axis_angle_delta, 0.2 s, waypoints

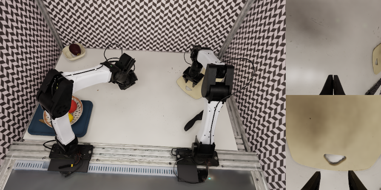R 422 -310 55, 0 -3 -100, -63 -77 2, 43. L 360 33 113, 41 -31 -86, 35 -81 47, 0. Camera -193 -28 844, 55 0 -84, 4 -100 3

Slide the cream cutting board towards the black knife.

right position: 0.1 0.5 0.1; rotation: 0.97 0.15 -0.20 1.9; gripper: 4.4
left position: -0.1 -0.4 0.1; rotation: 0.08 0.93 -0.36 0.7
